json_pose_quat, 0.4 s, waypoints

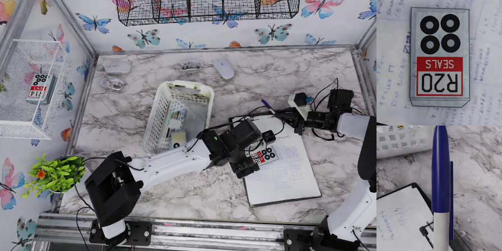R 398 -214 72, 32 89 -31, 93 -36 -6, 7. L 240 -99 94, 18 -45 -87, -93 -37 0, 85. Camera 0 -5 854, 41 12 -90, 5 -99 -11
{"right": {"position": [0.398, -0.214, 0.072], "rotation": [0.351, -0.678, -0.444, -0.469], "gripper": 0.007}, "left": {"position": [0.240, -0.099, 0.094], "rotation": [0.139, 0.802, -0.542, 0.208], "gripper": 0.085}}

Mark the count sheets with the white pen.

{"right": {"position": [0.401, -0.211, 0.065], "rotation": [0.353, -0.645, -0.445, -0.512], "gripper": 0.000}, "left": {"position": [0.250, -0.122, 0.077], "rotation": [0.155, 0.796, -0.538, 0.231], "gripper": 0.086}}
